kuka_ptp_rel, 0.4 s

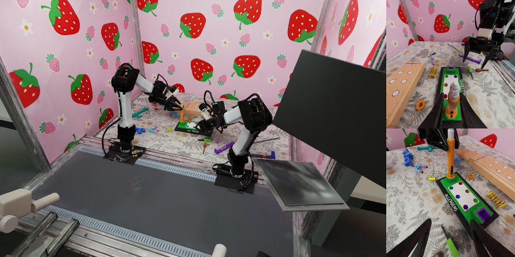R joints 41 69 25 8 -16 -13, 223 -56 98, 41 71 -57, 87 -50 0, 71. L joints -8 98 53 -14 71 57, 309 99 140, 2 -96 -27, -100 -3 2, 28. Camera -871 -350 872, 78 25 -58, 30 -95 0

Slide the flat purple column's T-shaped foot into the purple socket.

R: GRIP(70.4)
L: PTP_REL {A1 0.02, A2 0.01, A3 0.10, A4 0.01, A5 -0.08, A6 0.12}
